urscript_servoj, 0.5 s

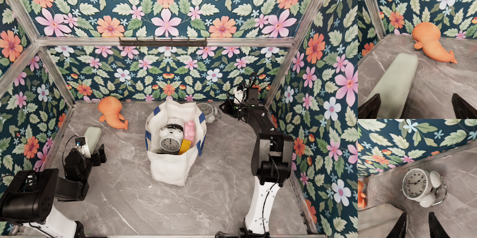R joints -5 120 96 -19 -28 20, 565 -278 151, 67 42 -62, 1 -84 -55, 29. L joints 4 93 16 60 -2 -2, 376 334 94, 95 10 -29, 11 -99 0, 92. Camera -124 -57 900, 64 0 -77, 0 -100 0
servoj([-0.0888, 2.1000, 1.6825, -0.3381, -0.4929, 0.3476]) # right
rq_move(174) # right
servoj([0.0635, 1.6192, 0.2786, 1.0549, -0.0418, -0.0265]) # left
rq_move(0) # left

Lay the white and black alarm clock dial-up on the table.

servoj([0.0948, 2.0235, 2.1713, -1.0097, -0.5630, -0.2620]) # right
rq_move(172) # right
